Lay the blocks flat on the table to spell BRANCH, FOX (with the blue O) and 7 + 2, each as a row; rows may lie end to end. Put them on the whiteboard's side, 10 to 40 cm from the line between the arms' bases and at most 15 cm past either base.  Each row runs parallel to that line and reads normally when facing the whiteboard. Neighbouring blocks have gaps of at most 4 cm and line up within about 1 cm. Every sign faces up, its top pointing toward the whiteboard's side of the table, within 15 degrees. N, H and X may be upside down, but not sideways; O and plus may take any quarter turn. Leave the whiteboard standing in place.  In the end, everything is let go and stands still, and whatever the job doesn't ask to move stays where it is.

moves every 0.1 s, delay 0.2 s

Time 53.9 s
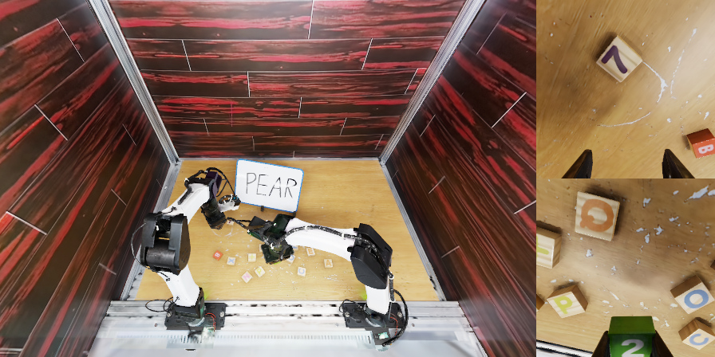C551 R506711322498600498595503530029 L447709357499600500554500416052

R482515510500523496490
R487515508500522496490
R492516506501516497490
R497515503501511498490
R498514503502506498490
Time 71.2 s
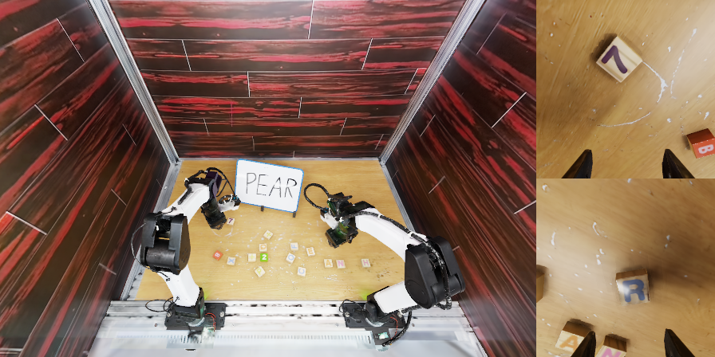C551 R567713339499600505588498547051 L447709357499600500554500416052

R498502507496492500500
R498502507496492500500
R499502507496492499500
R499501505497494500500
R500500502497496500500
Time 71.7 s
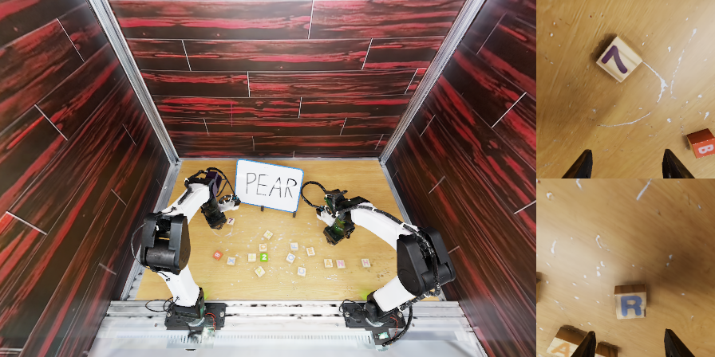C551 R567714343501600502583498556051 L447709357499600500554500416052

R501499500498497500500
hold
hold
hold
hold
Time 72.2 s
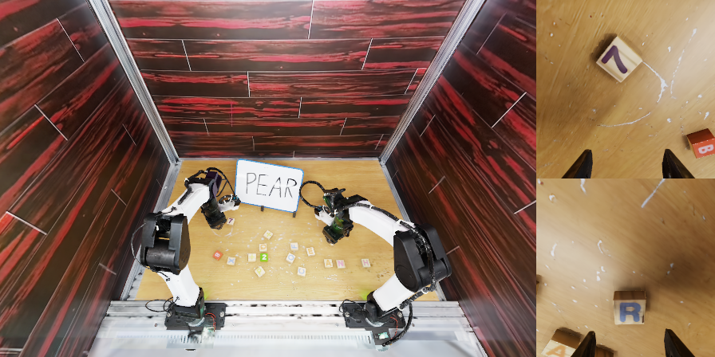C551 R566715344501600501581499559051 L447709357499600500554500416052

hold
hold
hold
R499507500
R499512500
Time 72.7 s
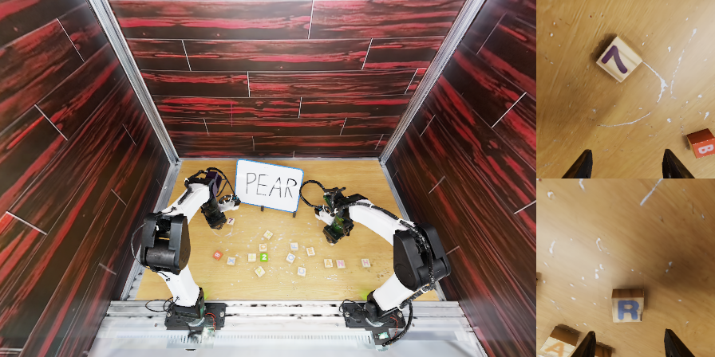C551 R567715344501600500580499560051 L447709357499600500554500416052

R499516500
R500517500
R500516499
R500515500
R500514500
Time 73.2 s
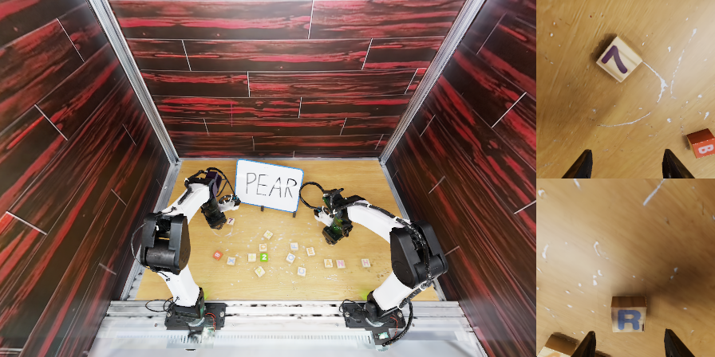C551 R567718344501600499580500560051 L447709357499600500554500416052

R500514499
R500514499
R500511499
R500508499
R500506498
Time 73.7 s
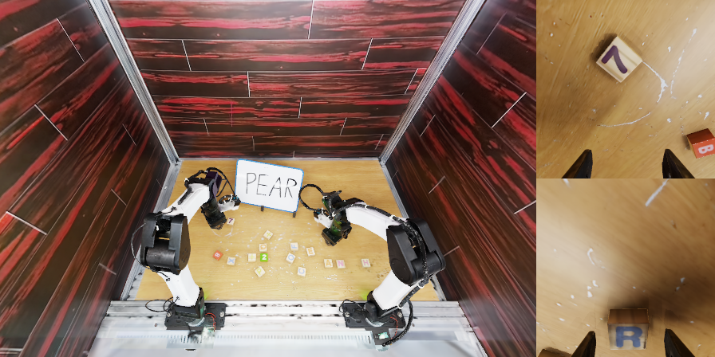C551 R567721344501600499580500560051 L447709357499600500554500416052

R500505498
R501505497
R501505497
R501504497
hold
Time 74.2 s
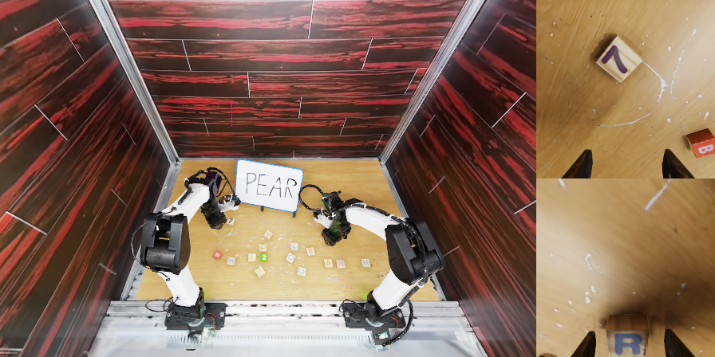C551 R567722344501600499580499560051 L447709357499600500554500416052

hold
hold
hold
hold
hold
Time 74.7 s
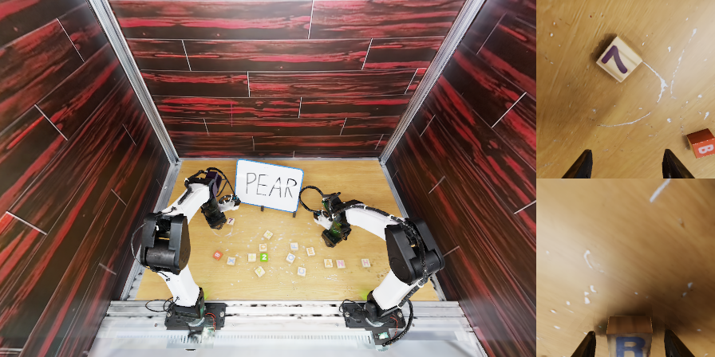C551 R567723344501600499580500560051 L447709357499600500554500416052

hold
R500499500500499500460
R500499500500499500460
R500499500500499500467
R500499500500500500472
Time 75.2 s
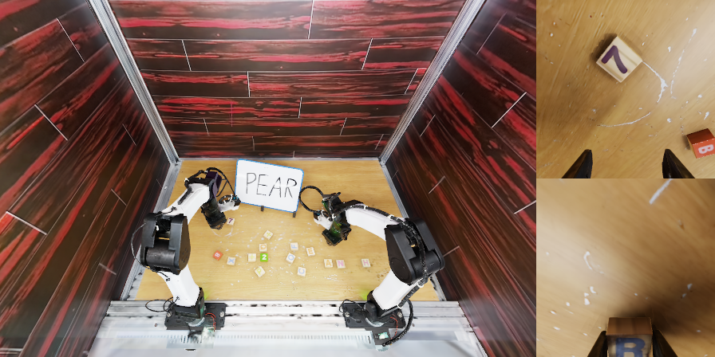C551 R567723344501600499580500560031 L447709357499600500554500416052

R500499500500500500472
R500499500500500500472
R500484500500504500490
R500469500500508500490
R493463494500516500490
R486464489501523500490
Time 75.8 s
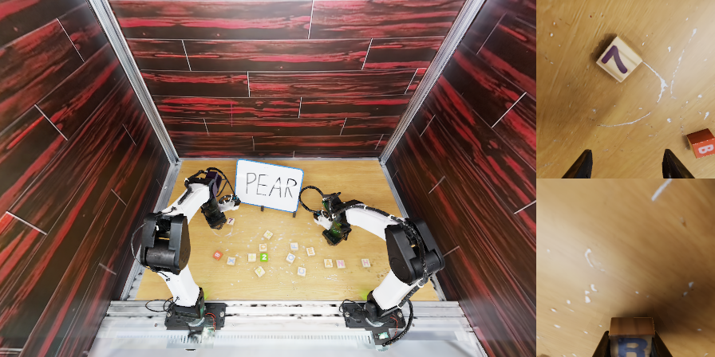C551 R567722343501600498581500559028 L447709357499600500554500416052

R478477475500525500490
R472487465498524500490
R471492464498524499490
R473498462498525499490
R473502463499526499490
